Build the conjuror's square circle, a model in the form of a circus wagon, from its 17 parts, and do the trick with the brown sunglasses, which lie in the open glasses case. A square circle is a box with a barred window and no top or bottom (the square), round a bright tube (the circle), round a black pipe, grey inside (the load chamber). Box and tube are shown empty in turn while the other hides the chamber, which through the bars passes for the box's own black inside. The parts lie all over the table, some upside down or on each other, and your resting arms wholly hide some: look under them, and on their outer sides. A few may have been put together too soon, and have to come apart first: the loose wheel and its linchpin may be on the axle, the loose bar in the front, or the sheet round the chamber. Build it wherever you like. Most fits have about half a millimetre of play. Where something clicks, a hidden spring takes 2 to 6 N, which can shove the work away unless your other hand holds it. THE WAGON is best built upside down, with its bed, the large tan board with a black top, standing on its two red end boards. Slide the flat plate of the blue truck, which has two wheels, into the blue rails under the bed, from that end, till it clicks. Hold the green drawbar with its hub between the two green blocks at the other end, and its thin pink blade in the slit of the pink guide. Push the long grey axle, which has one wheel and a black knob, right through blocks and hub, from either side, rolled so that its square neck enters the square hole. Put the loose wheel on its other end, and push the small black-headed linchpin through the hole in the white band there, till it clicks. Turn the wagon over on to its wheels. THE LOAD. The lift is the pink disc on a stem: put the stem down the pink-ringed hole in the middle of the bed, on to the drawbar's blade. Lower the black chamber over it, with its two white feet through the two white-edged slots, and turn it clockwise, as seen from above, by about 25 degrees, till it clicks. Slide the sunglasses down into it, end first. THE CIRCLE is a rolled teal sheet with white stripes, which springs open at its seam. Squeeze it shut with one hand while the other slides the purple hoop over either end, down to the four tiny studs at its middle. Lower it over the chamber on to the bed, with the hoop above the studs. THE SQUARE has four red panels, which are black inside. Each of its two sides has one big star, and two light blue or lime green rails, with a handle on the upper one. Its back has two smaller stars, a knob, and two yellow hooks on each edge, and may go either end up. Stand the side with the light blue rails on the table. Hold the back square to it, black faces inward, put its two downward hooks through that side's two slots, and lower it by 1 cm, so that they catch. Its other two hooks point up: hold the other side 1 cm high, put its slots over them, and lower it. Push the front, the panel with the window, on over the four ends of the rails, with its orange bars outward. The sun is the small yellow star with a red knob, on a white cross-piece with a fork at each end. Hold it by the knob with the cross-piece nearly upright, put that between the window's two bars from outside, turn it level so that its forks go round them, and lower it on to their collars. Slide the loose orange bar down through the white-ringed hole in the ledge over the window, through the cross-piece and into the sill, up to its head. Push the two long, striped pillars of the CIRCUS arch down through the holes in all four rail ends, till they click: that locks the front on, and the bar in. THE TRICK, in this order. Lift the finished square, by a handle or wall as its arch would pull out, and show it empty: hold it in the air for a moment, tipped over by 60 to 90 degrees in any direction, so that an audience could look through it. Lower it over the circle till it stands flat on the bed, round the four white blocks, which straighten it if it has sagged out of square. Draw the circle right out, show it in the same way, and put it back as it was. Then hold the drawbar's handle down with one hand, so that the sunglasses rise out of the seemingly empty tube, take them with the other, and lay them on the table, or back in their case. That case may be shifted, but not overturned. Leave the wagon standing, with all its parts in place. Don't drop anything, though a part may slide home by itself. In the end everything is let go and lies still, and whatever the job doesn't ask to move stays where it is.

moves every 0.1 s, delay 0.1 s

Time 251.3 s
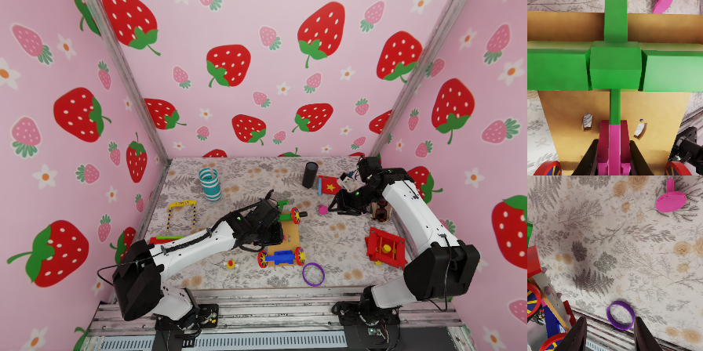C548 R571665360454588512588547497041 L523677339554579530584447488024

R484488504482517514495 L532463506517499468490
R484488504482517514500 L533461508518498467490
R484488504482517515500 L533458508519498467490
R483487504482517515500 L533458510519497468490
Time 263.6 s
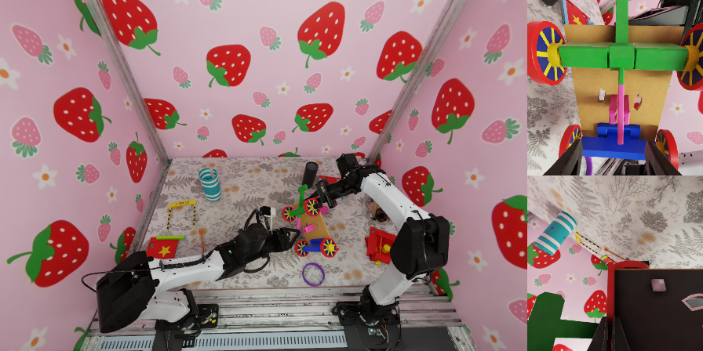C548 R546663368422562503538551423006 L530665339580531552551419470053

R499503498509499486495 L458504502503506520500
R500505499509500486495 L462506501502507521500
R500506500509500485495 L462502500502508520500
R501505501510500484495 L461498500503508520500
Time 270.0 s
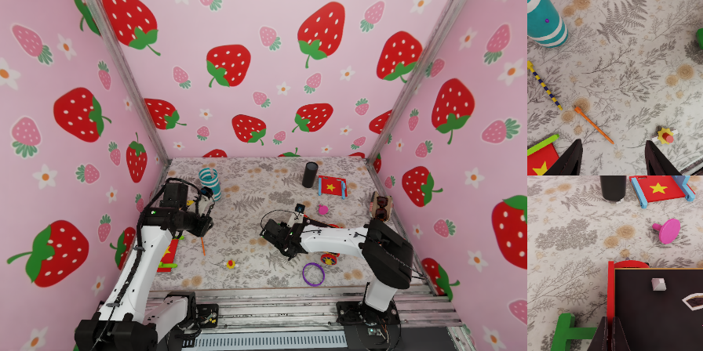C548 R541693362527559576594502465006 L457668349524585546588501452053

R507487505508502493495
R507489504507502494495
R506491504505502495495
R505494502503501497495
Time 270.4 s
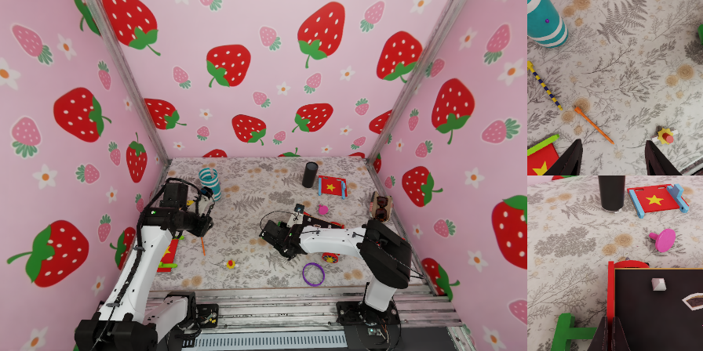C548 R541691363529554579594501465006 L457668349524585547588501452053

R503496501
R502498501
hold
hold
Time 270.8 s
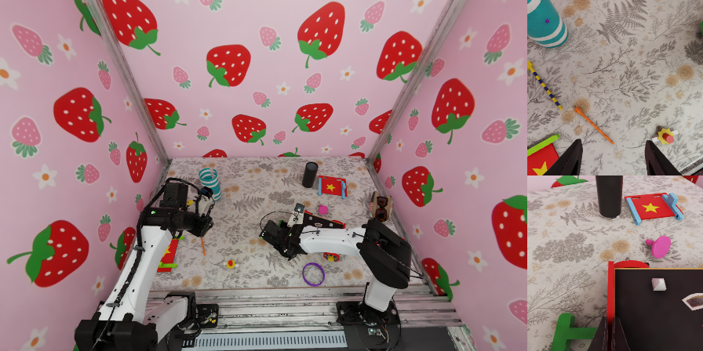C548 R542690364531552580593499465006 L457668349524585547588501452053

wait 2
R500504500
R500509500
R500512500
R500514500
R500515500
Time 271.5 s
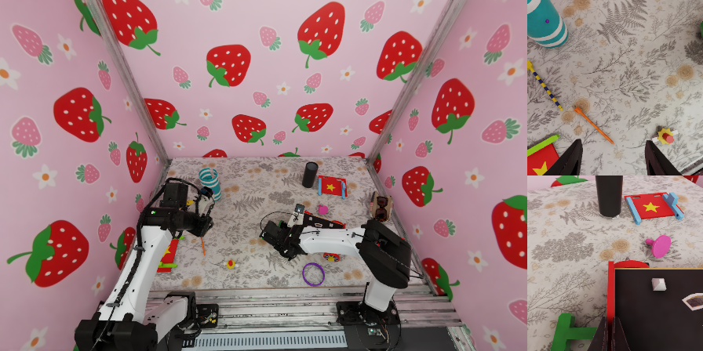C548 R542691364531552580594499465006 L457668349524585547588501452053

R500511500
R500511500
R499512500
R499511500
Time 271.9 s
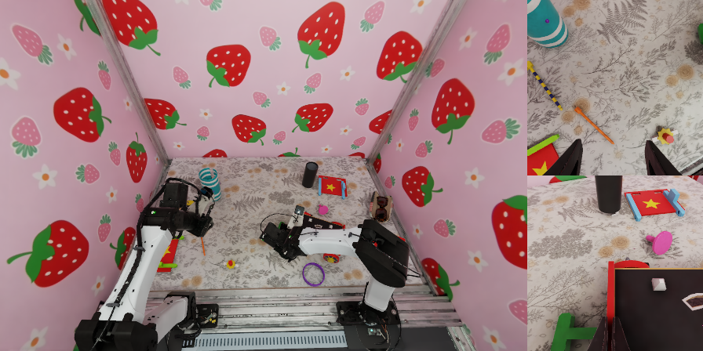C548 R542694364531552580594499465006 L457668349524585547588501452053

R500510500
R500507500
R500506500
R500505500
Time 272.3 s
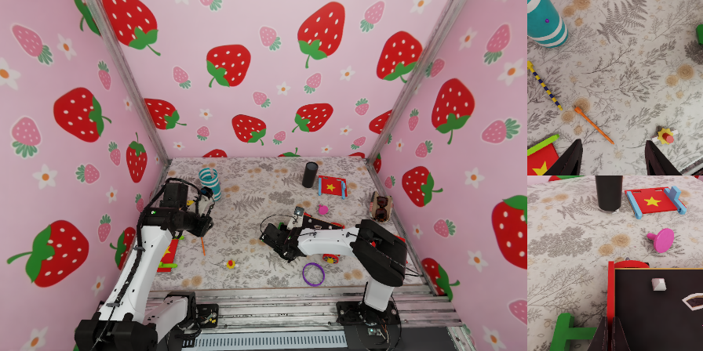C548 R542695364531552580594499465006 L457668349524585547588501452053

R500505500
R500505500
R500504500
R500502499
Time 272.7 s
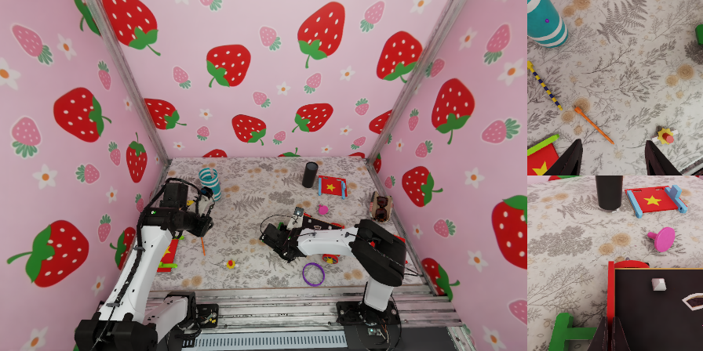C548 R542696364531552580594499465006 L457668349524585547588501452053

hold
hold
R500501500500500500530
R500501500500500500530
R500502499499500500521
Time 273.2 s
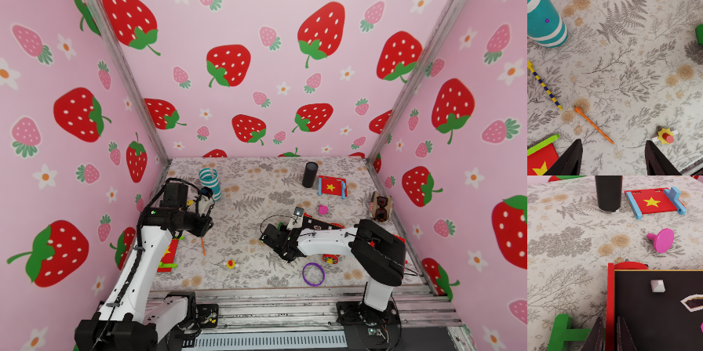C548 R543695364532550581593498464024 L457668349524585547588501452053

R498505498
R498505498498500502500
R498505498498500502500
R497503495498500502500
R496500492498500502500
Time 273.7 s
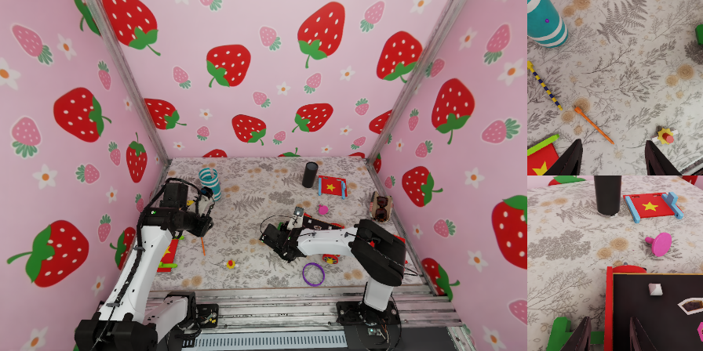C548 R543695364532549581593498464034 L457668349524585547588501452053

R494497488498499502500
R491495486498499503500
R490492487499500503500
R491491490499500504500
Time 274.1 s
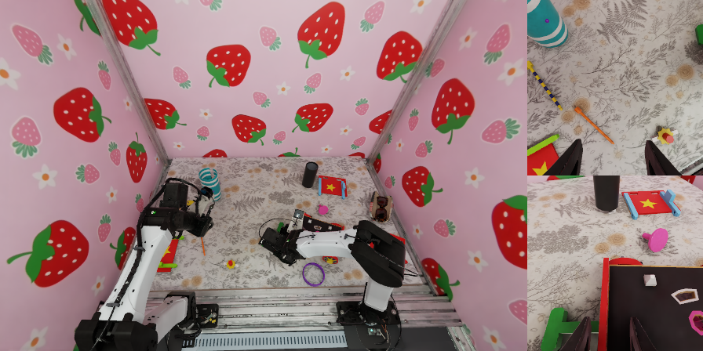C548 R543695361533550580594496465034 L457668349524585547588501452053

R493491491499500504500
R494492491499500503500
R493491491500500504500
R492490492500500504500
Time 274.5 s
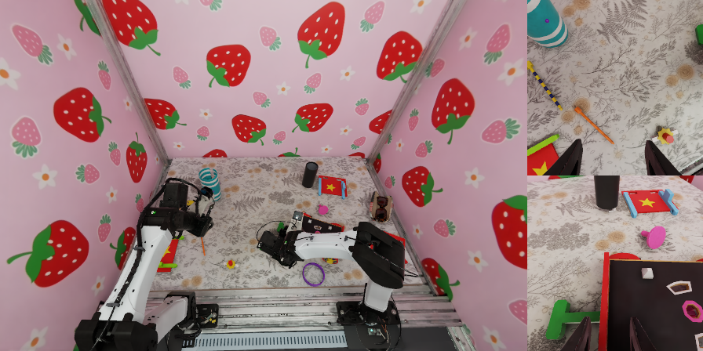C548 R542694358533550580594495465034 L457668349524585547588501452053

R493492494500501504500
R495492497500501504500
R495494498500500504500
R496495498500500503500
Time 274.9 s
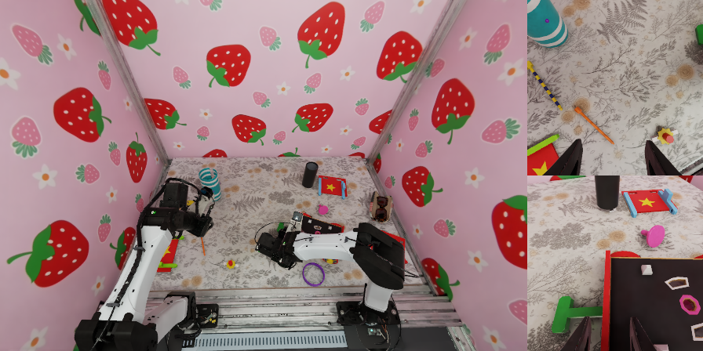C548 R541692357533550580593496464034 L457668349524585547588501452053

R495495498500500503500
R495495498
R495495499
R496497499
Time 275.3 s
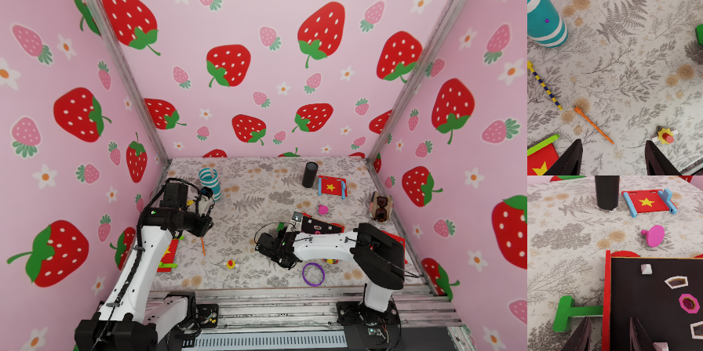C548 R540692357532551580593497464034 L457668349524585547588501452053

R498498500
R499498500
R499498500
hold
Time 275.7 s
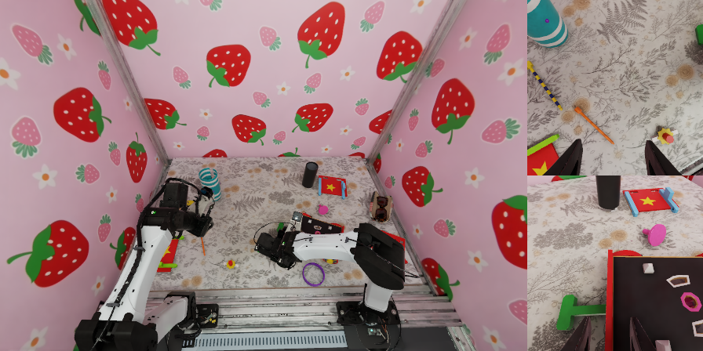C548 R540692357532551580593498464034 L457668349524585547588501452053

hold
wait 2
R508487506496497500500
R516474512492495500500
R526475520487491501500
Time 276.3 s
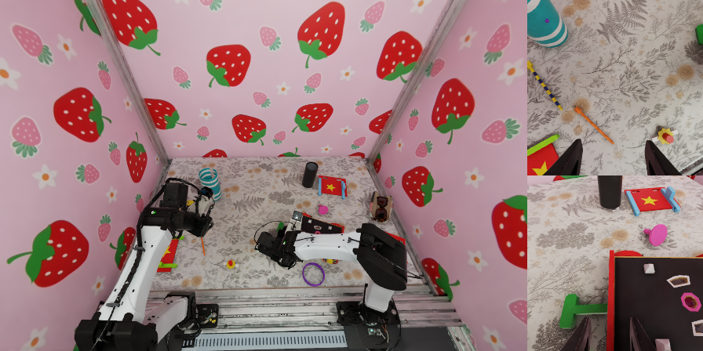C548 R540689357529553580594499466034 L457668349524585547588501452053

R535487526483488499500
R526505518485488496500
R520515517483484495500
R518516520482482497500
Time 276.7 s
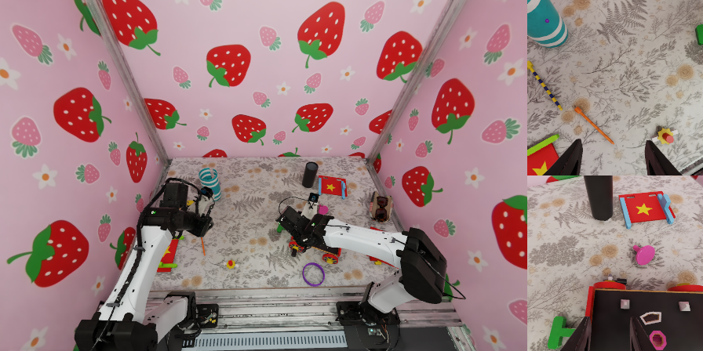C548 R551681364522564573596498472034 L457668349524585547588501452053

R516513517485485498500
R519509519485485500507
R518511519483481500507
R513511516487484500500
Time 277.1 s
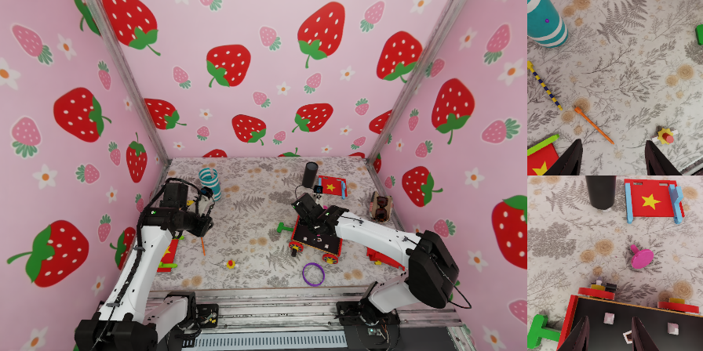C548 R559683369517574565598494481039 L457668349524585547588501452053

R515509520487484501509
R513508522486481503509
R511506520488485503505
R515516521486485502512
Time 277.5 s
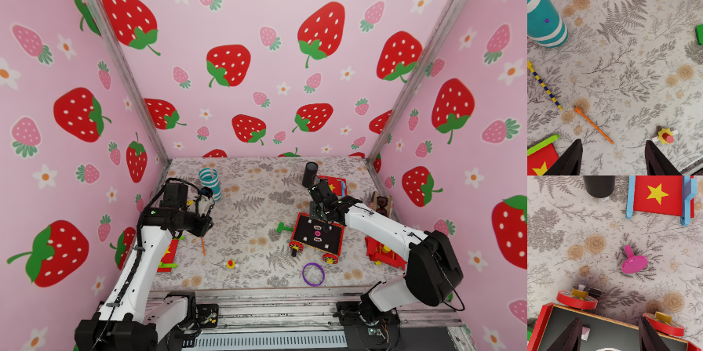C548 R569684377509583555600495492049 L457668349524585547588501452053

R513525517484483501512
R512526517485484501507
R513526515488486502513
R506524511491487502513
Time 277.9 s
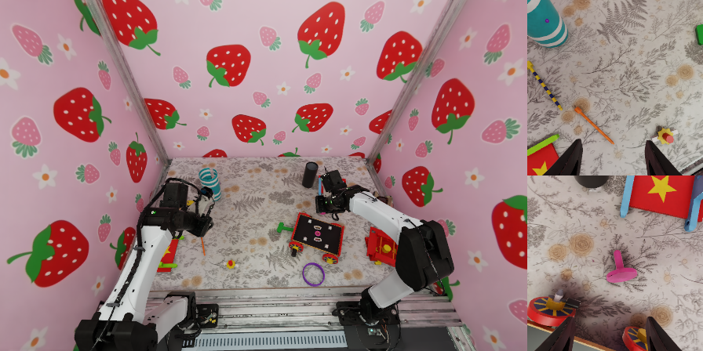C548 R574689381504590544600495502064 L457668349524585547588501452053

R504523510493489502507
R504521510494491502500
R504517510496493502500
R503514510497494502500
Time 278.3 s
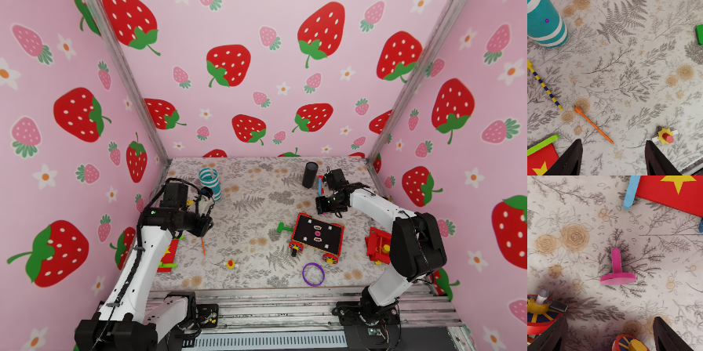C548 R576695382500593537599496511074 L457668349524585547588501452053

R502513509497495502500
R503514510497495502500
R504514509497496502500
R504515508497496502500
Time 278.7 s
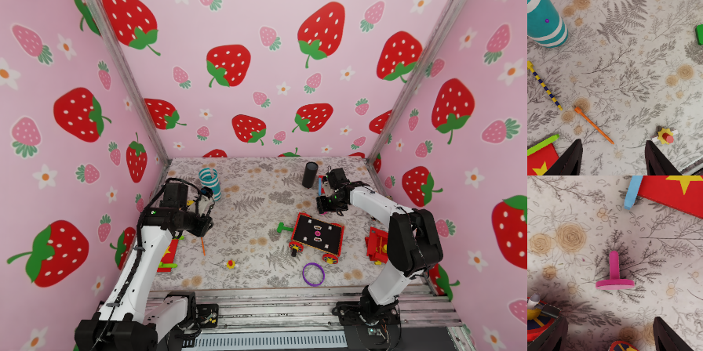C548 R577697384498594534599497514074 L457668349524585547588501452053

R502512507498497501500
R501509506499497501500
R500508505
R500507505
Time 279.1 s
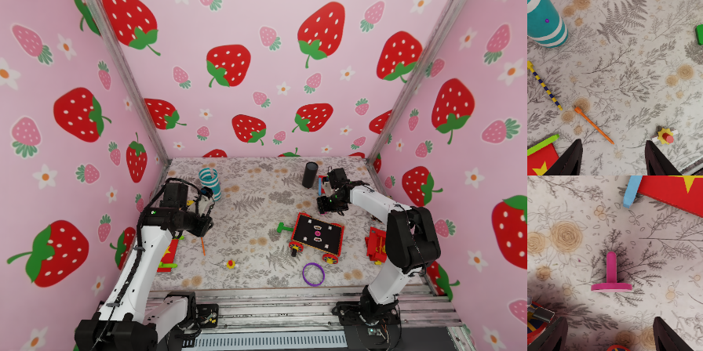C548 R578698384497594533599497516074 L457668349524585547588501452053

R501507505
R501507505
R500506505
R500504505
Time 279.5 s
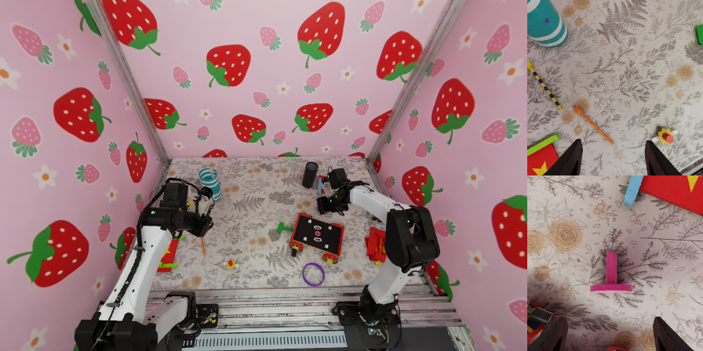C548 R578700385497595532599498517074 L457668349524585547588501452053

R499501504
R499499503
hold
hold
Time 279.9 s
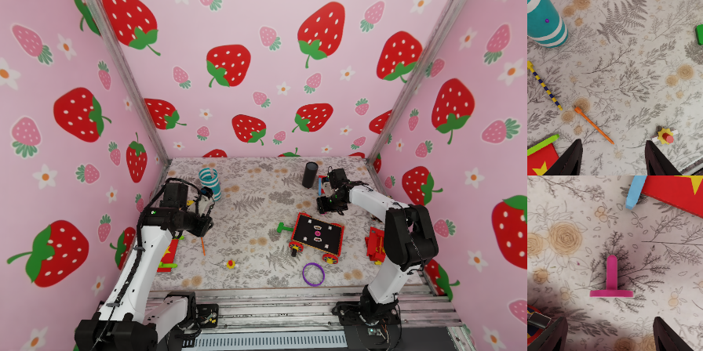C548 R578700386496595532598498518074 L457668349524585547588501452053

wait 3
R500506502
R500512504501500500500
R500516506
R500517505501501501500
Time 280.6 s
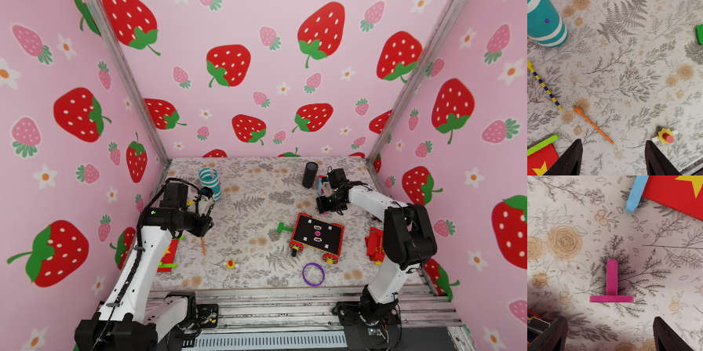C548 R578701387495594533598499518074 L457668349524585547588501452053

R501517502
R501517499
R501517497
R500517497
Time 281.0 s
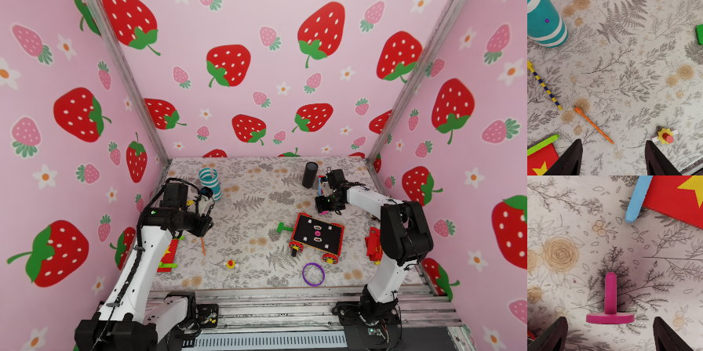C548 R577704390495593535598499517074 L457668349524585547588501452053

R501517496
R501517496
R501514495
R501511494
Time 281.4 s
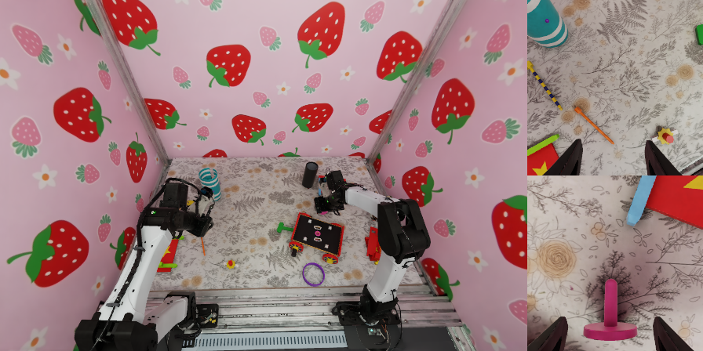C548 R577707391495593535598499517074 L457668349524585547588501452053

R501509493
R502509493
R502509492
R501509492
